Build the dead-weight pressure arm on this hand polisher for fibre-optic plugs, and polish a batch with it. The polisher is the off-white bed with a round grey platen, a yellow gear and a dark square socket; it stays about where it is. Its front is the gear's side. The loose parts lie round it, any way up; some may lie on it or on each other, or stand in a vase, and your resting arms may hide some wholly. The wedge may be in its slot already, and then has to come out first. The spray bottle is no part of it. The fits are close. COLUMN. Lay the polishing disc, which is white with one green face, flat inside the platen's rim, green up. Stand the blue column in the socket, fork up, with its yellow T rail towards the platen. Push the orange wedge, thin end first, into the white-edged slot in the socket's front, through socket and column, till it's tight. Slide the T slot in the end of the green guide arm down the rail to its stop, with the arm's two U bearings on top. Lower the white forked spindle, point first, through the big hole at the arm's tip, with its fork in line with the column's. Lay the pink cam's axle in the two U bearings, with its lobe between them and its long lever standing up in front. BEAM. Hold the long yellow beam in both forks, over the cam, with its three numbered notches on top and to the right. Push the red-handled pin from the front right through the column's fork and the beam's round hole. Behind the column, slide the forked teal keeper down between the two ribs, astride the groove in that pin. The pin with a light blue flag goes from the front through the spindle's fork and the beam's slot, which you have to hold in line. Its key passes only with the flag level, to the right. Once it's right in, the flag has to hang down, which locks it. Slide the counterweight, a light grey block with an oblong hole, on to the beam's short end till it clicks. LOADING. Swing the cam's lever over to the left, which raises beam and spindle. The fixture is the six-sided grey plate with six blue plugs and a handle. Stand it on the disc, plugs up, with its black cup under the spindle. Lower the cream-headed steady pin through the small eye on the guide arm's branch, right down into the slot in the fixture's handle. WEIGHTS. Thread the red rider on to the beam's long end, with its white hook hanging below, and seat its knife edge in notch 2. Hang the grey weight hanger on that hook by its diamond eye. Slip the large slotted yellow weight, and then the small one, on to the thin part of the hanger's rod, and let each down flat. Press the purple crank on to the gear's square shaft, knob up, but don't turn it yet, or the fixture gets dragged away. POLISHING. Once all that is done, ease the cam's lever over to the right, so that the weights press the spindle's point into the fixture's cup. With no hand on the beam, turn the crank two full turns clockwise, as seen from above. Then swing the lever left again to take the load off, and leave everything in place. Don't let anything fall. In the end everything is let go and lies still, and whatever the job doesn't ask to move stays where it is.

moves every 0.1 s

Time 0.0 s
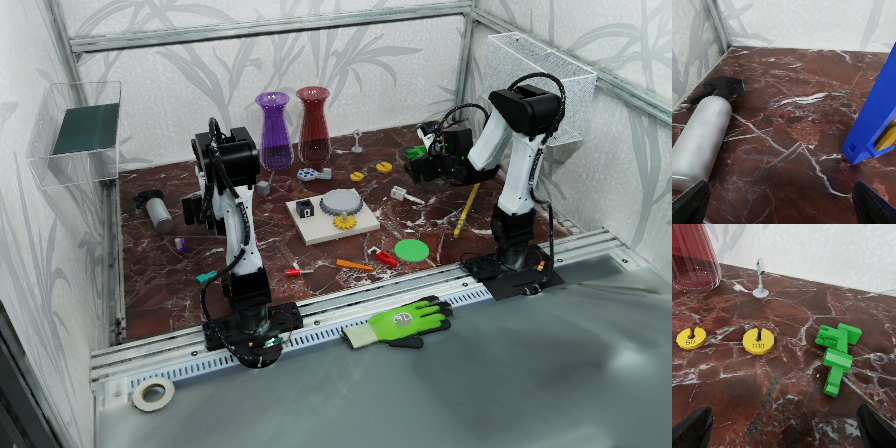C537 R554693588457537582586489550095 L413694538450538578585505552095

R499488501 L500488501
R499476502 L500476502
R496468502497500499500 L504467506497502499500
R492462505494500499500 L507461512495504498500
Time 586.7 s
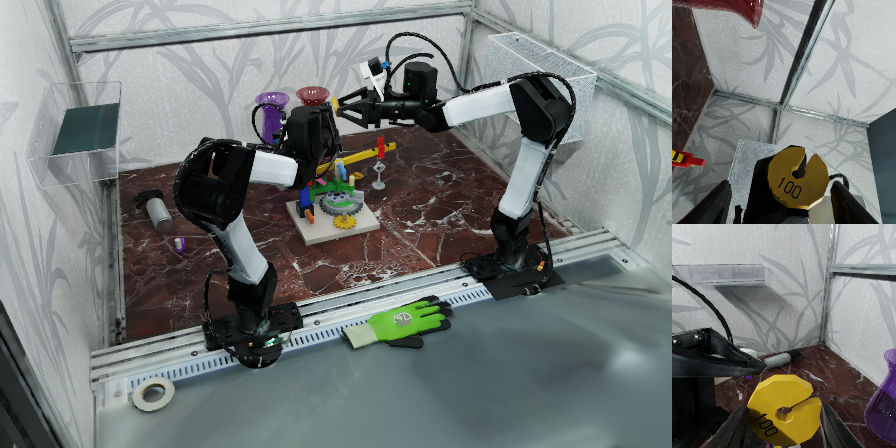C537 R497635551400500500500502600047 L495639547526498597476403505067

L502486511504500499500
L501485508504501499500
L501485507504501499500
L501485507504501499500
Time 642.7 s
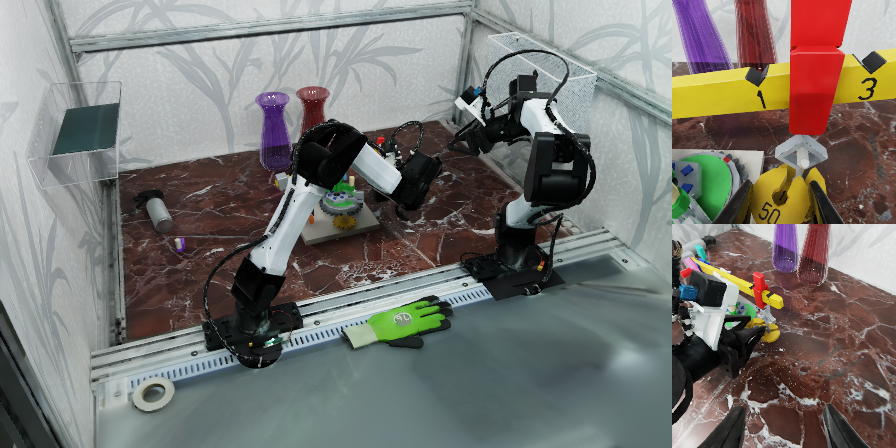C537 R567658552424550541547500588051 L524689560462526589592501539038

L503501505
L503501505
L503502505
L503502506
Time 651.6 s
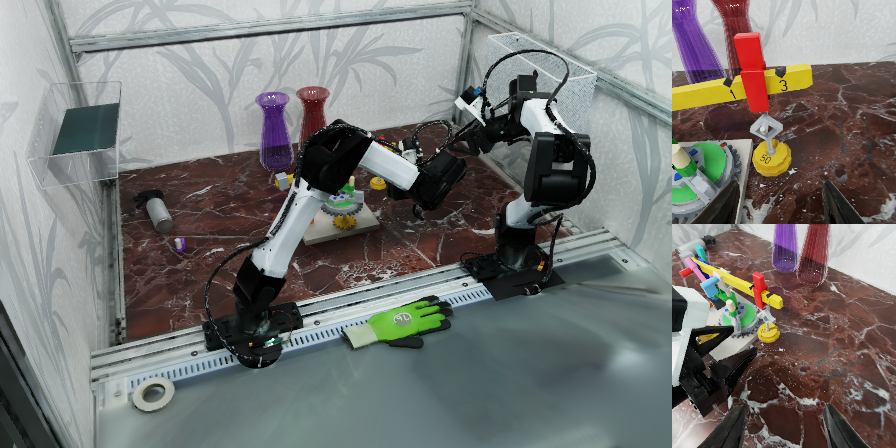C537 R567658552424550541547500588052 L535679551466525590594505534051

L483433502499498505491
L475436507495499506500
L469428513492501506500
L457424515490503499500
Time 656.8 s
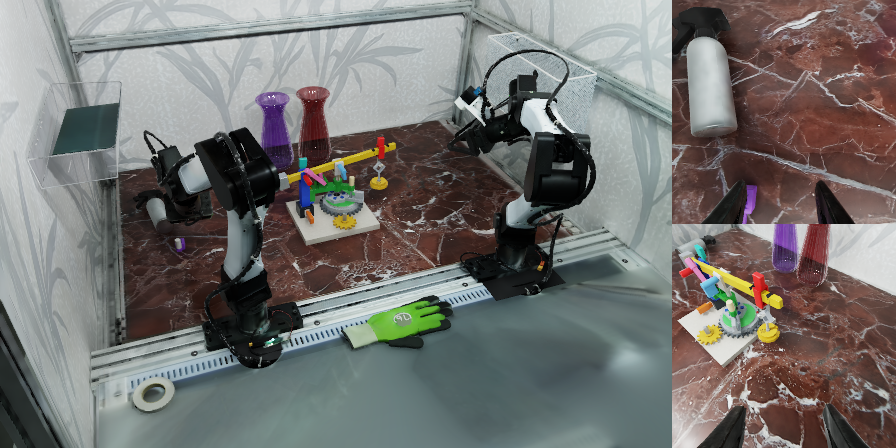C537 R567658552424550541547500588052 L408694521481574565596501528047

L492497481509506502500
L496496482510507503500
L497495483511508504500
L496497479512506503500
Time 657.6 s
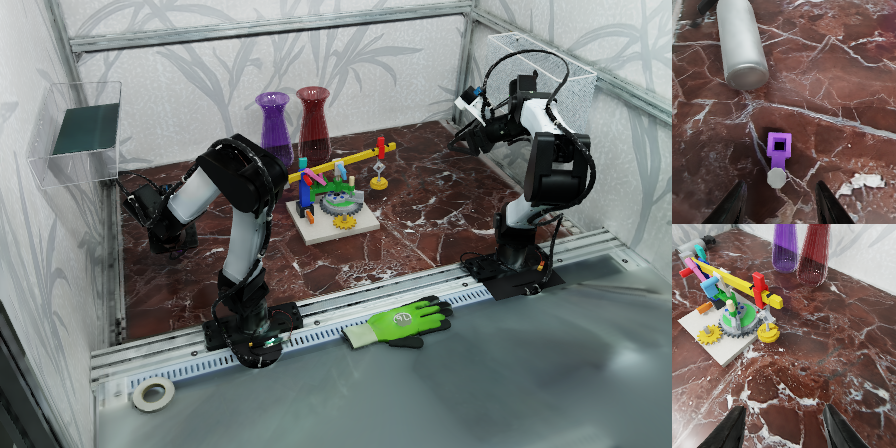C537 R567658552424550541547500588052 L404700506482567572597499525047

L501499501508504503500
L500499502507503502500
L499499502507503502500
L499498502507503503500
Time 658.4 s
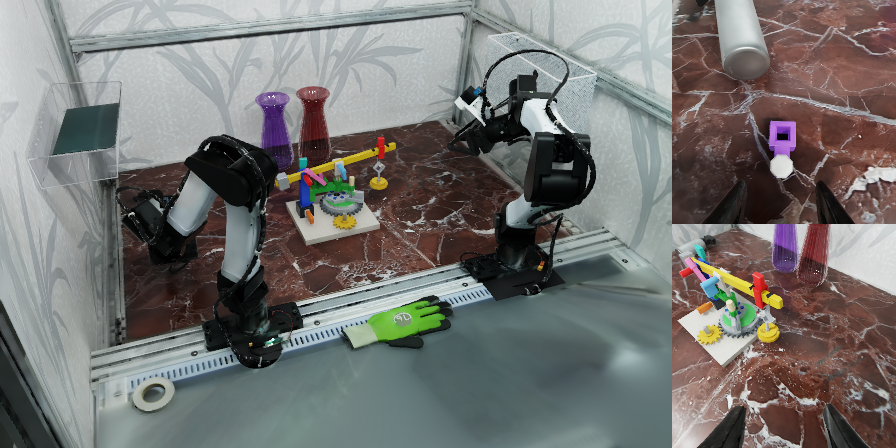C537 R567658552424550541547500588052 L403705505482563575597499524047

L501491504505502502500
L502492503505502501500
L502493503504502501500
L502493503504502500500
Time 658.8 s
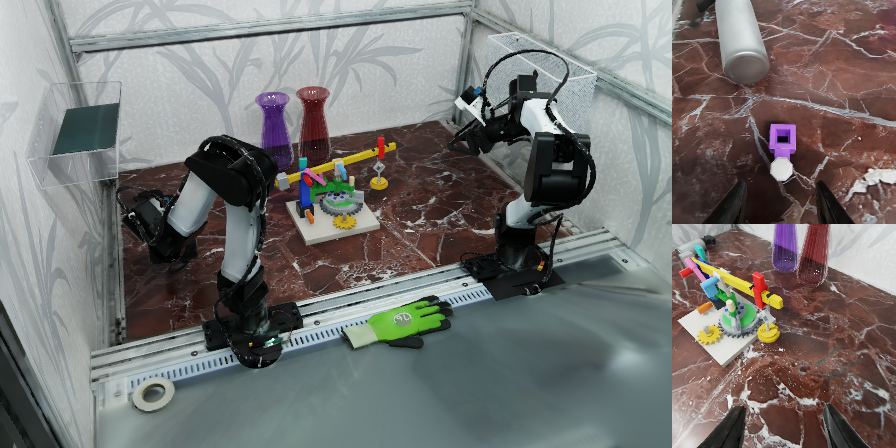C537 R567658552424550541547500588052 L403705505482562576597500523047

L501493503503502500500
L501494502
L500495501
L499496501
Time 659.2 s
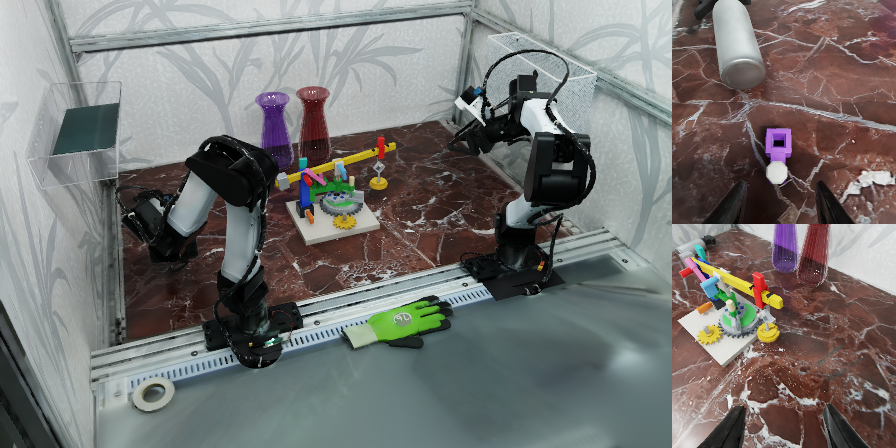C537 R567658552424550541547500588052 L404704505483560578598499522047

L499497500
hold
hold
hold
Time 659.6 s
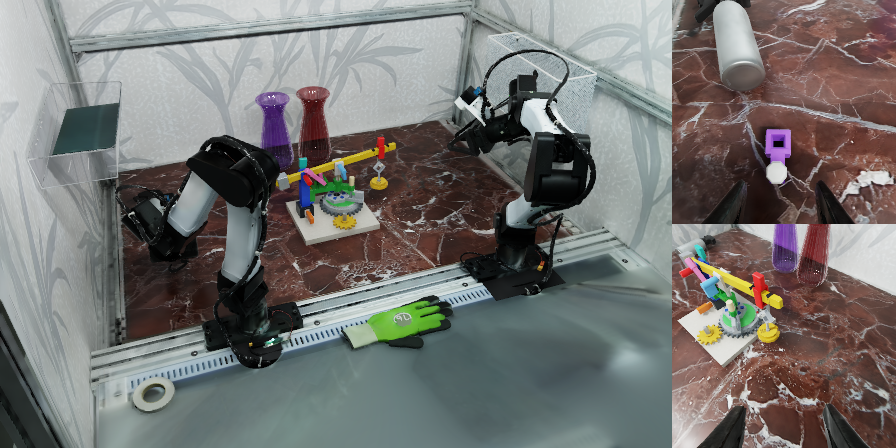C537 R567658552424550541547500588052 L404703505483560578598499521047

hold
hold
L498499501
L498504507
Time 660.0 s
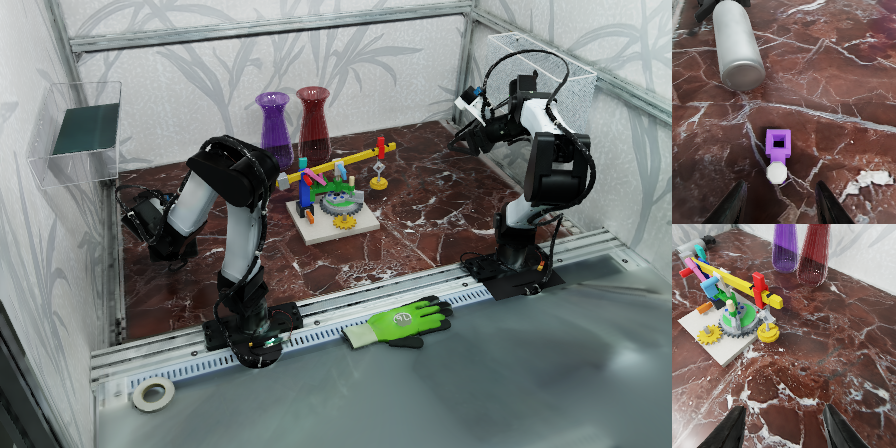C537 R567658552424550541547500588052 L404703505483560578598499521047

L497509513
L496513518
L494514518
L491508513501497502500
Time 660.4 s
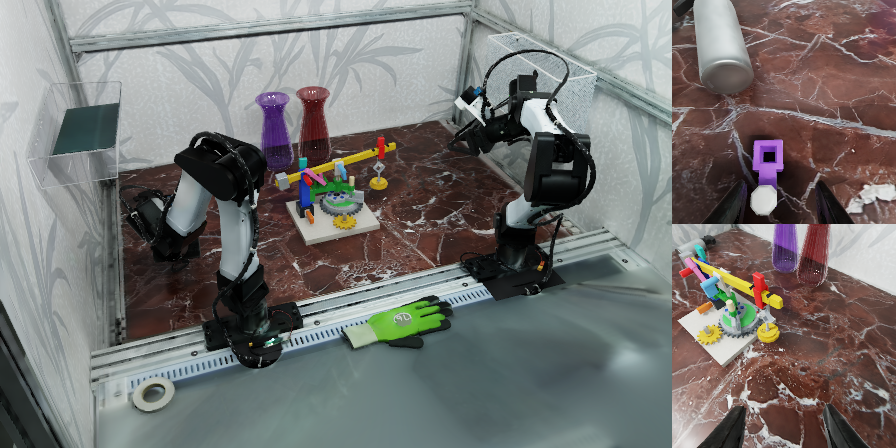C537 R567658552424550541547500588052 L404707509486561578598498519047

L489504511501496502500
L490504510501497502500
L493504508
L494505507
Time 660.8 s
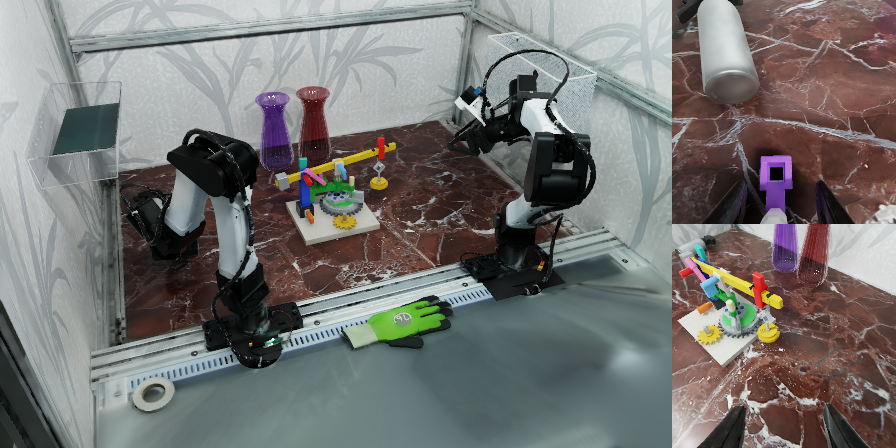C537 R567658552424550541547500588052 L402708512485560579598499520047

L495506507
L496506507
L496508507
L495507507
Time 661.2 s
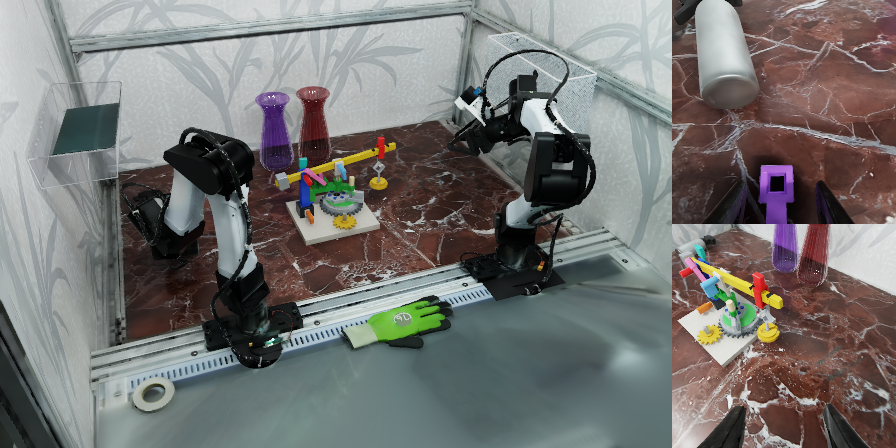C537 R567658552424550541547500588052 L402709514485560579598499520047

L495507507
L496505505
L497504503
L498504501
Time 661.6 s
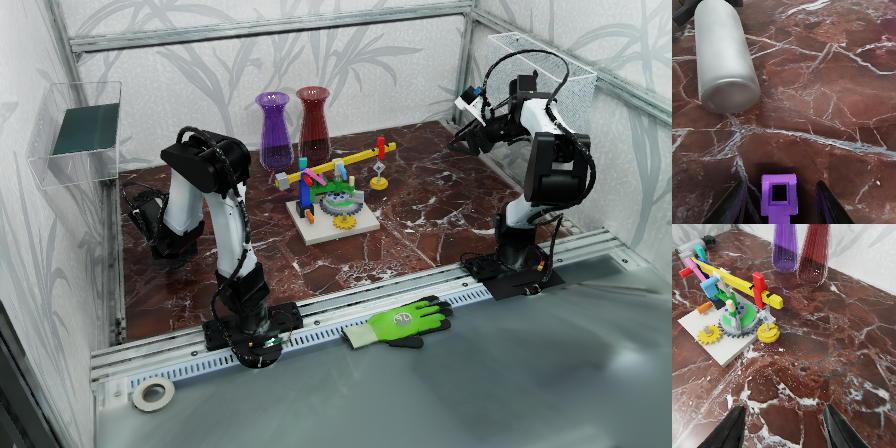C537 R567658552424550541547500588052 L401709515484559579598500520047

L498504501
L499505501499497500460
L499504501499498500460
L500503500500498500474
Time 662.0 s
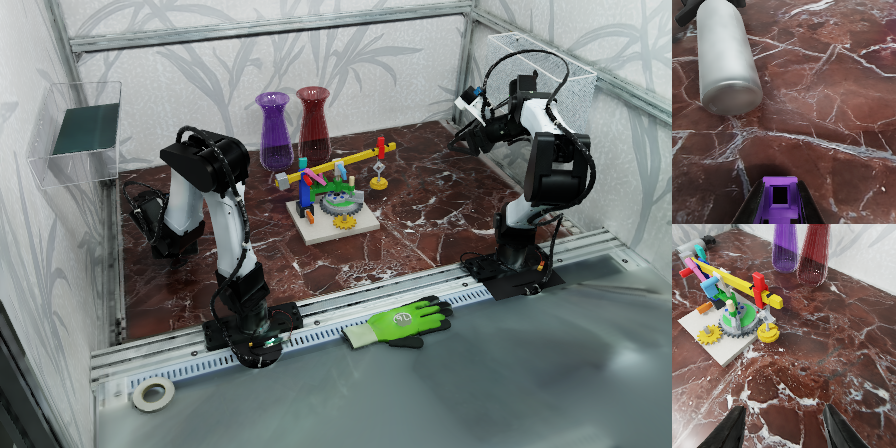C537 R567658552424550541547500588052 L401709516483559578598500521021

L500503498500499499480
L501503498499499499479
L503503498499500499479
L503503498
L503503498
L503503498
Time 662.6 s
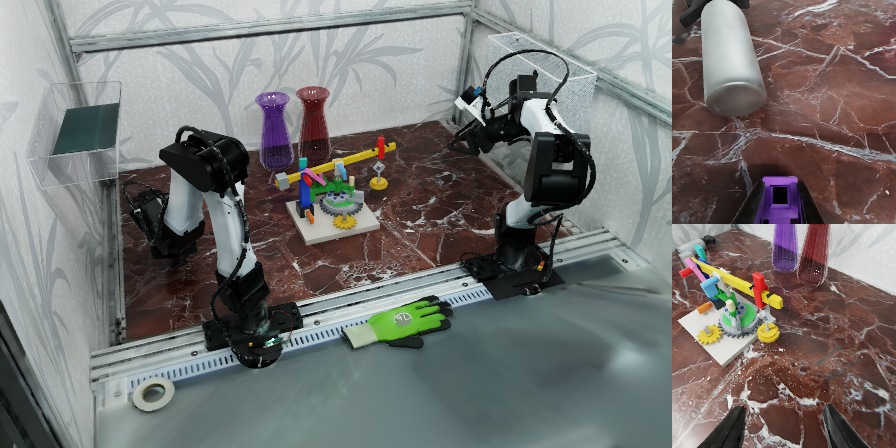C537 R567658552424550541547500588052 L400709516482559579597500522022

L503503498
L503503498
L503503498
L503503498
L502503498
L502503498
L502503498
L502503498
L502503498
L502503498
L501497499500500500490
L499490501
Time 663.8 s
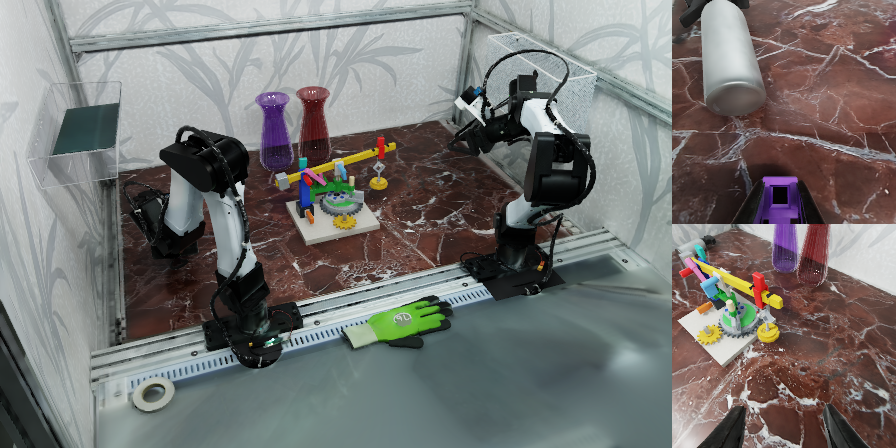C537 R567658552424550541547500588052 L400709516482559578597500522022

L498471501
L496452502
L506444513501502503490
L517445524501504503490
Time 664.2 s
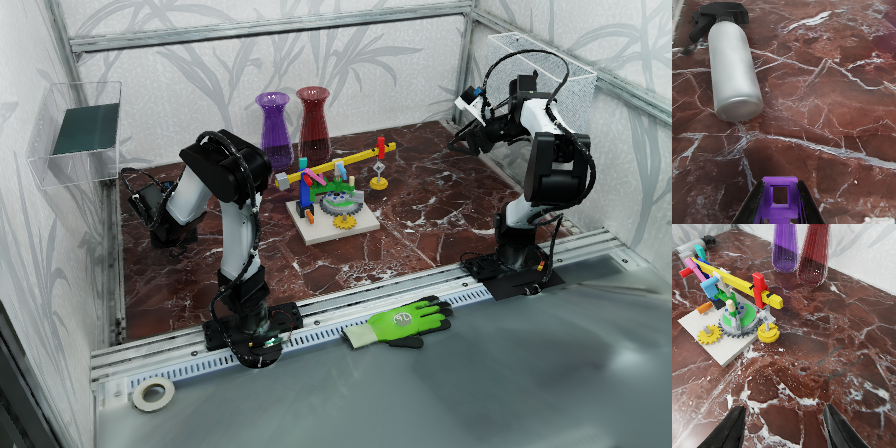C537 R567658552424550541547500588052 L403700516484562577598500521022

L531466527498505501490
L534481523496504499490
L529486521497502500490
L527483521499501502490
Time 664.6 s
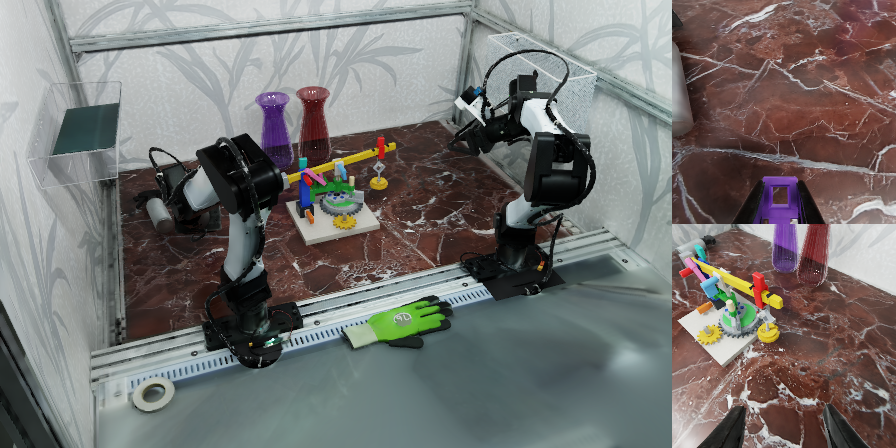C537 R567658552424550541547500588052 L419699521494570571599497511022

L526479522501500504490
L527477523502500505490
L527477520503500505490
L528478519504500505490
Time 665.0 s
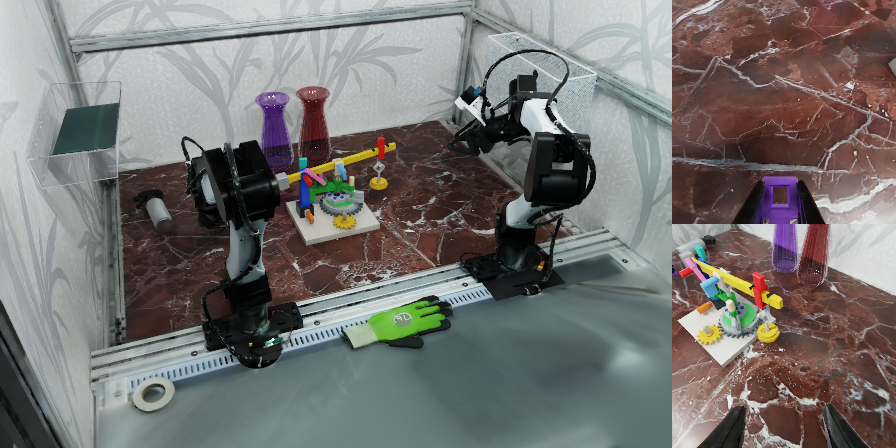C537 R567658552424550541547500588052 L432699523497575567600500505022

L528478518505499505490
L530478516505500505490
L531479513505500505490
L531479511506499505490
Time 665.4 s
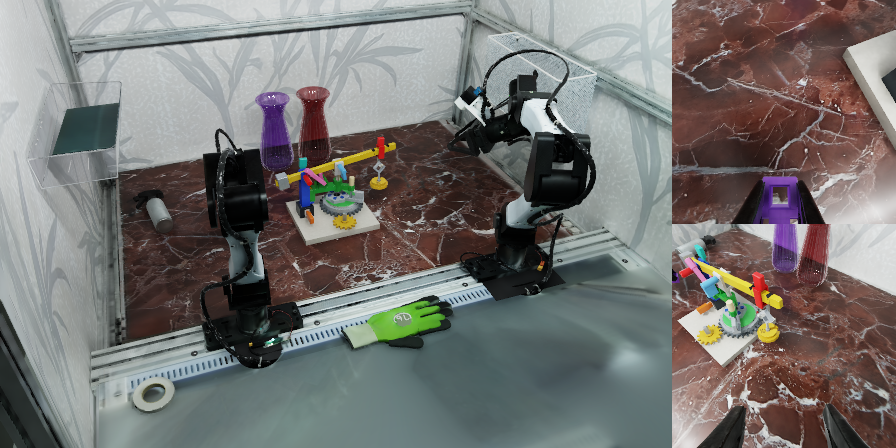C537 R567658552424550541547500588052 L446698524498577564600504497022

L532478509507499504490
L533478507508499504490
L532478505508499504490
L533478504509499503490
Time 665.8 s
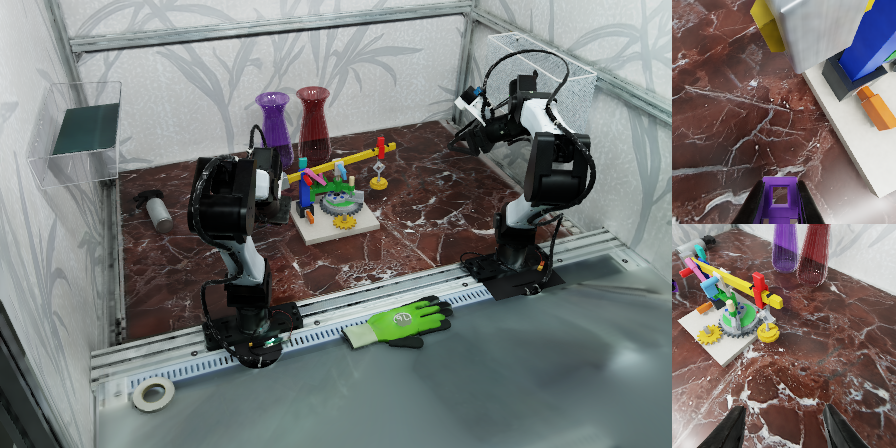C537 R567658552424550541547500588052 L460697522499577563599510490022

L533478503510499502490
L533477503511498501490
L535475503513498500490
L536474504514498499490
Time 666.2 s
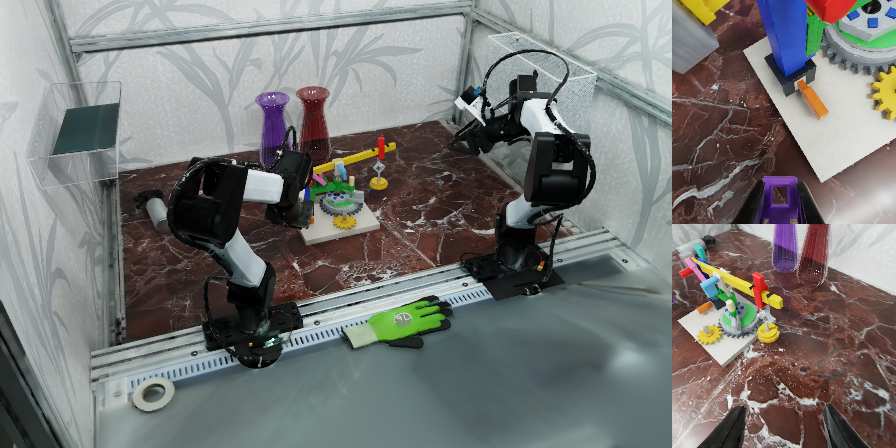C537 R567658552424550541547500588052 L473695519500576565597515483022

L536473505515498498490
L536471512516496495490
L539471518517495492490
L540469523517495490490
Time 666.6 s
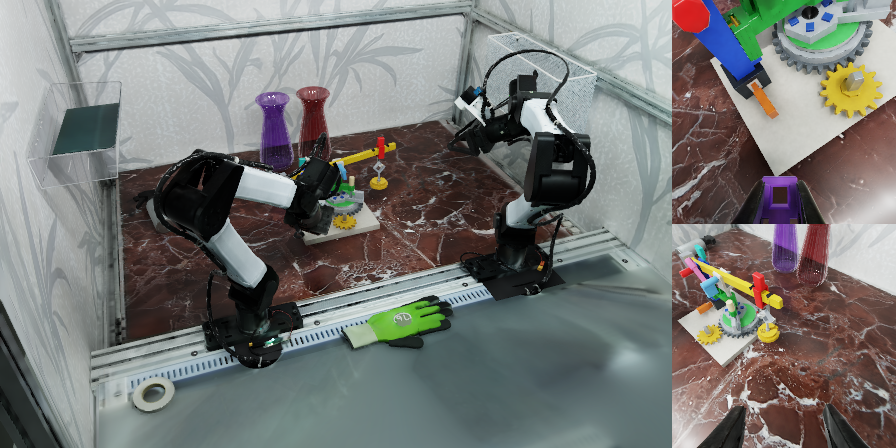C537 R567658552424550541547500588052 L484696516500573568596519479022

L541467536519494486490
L541466547520492483490
L540468551519492482490
L532468543517493483490
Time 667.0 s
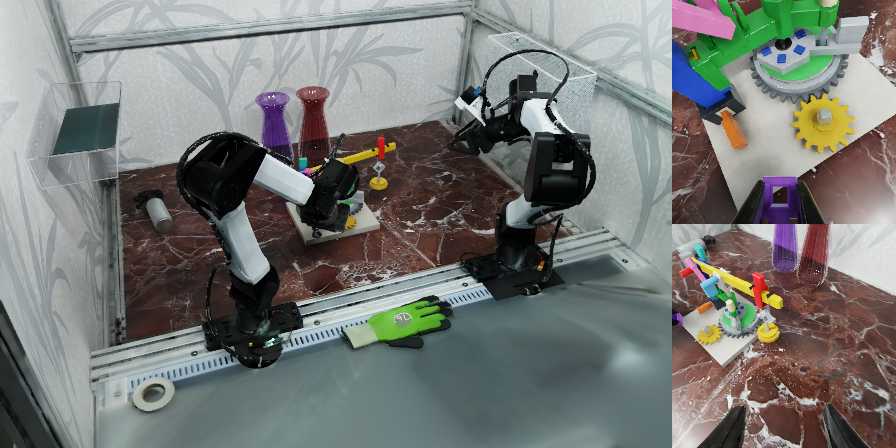C537 R567658552424550541547500588052 L492697523501569572597516484022

L530468539517495483490
L528470536516496484490
L528474534515496485490
L526475532514496486490
